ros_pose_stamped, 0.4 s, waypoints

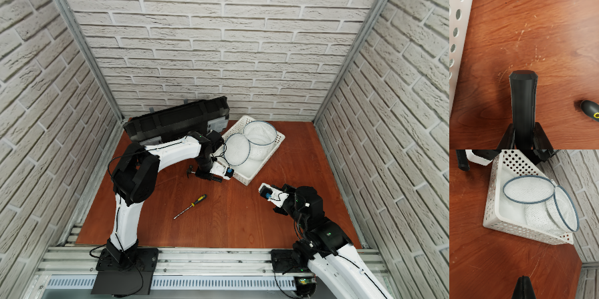R 217 -216 162, 83 31 -46, 56 -45 70, 0. L 322 33 56, 2 -14 -99, -96 29 -6, 18. Camera -118 -12 816, 62 -2 -79, 0 -100 3
right_pose: {position: {x: 0.2171, y: -0.2164, z: 0.1616}, orientation: {x: 0.691, y: 0.505, z: 0.499, w: 0.138}}
right_gripper: {position: 0.0000}
left_pose: {position: {x: 0.3216, y: 0.0327, z: 0.0563}, orientation: {x: 0.594, y: -0.802, z: 0.061, w: 0.033}}
left_gripper: {position: 0.0177}

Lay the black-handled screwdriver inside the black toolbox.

right_pose: {position: {x: 0.2166, y: -0.2166, z: 0.1606}, orientation: {x: 0.691, y: 0.504, z: 0.499, w: 0.139}}
left_pose: {position: {x: 0.3220, y: 0.0338, z: 0.0750}, orientation: {x: 0.589, y: -0.804, z: 0.075, w: 0.028}}
left_gripper: {position: 0.0000}
